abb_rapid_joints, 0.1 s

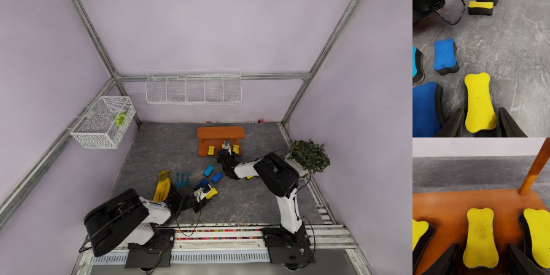R joints 38 124 61 28 35 23, 457 -70 30, 88 -5 -47, -6 -100 -1, 59. L joints -48 84 8 41 10 10, 180 54 26, 39 -72 -57, -88 -47 -1, 45. Camera -47 57 794, 64 -1 -77, -1 -100 0
T_ROB_R: MoveAbsJ [37.8,124.1,61.0,27.7,35.5,22.9], vmax, fine, tool0;
T_ROB_R: g_MoveTo 59.0;
T_ROB_L: MoveAbsJ [-47.8,84.5,8.3,41.1,10.3,9.6], vmax, fine, tool0;
T_ROB_L: g_MoveTo 44.9;

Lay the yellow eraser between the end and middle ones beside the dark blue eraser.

T_ROB_R: MoveAbsJ [37.4,124.3,60.9,29.0,33.7,21.8], vmax, fine, tool0;
T_ROB_R: g_MoveTo 59.5;
T_ROB_L: MoveAbsJ [-46.9,85.0,8.6,40.5,11.0,9.9], vmax, fine, tool0;
T_ROB_L: g_MoveTo 46.0;
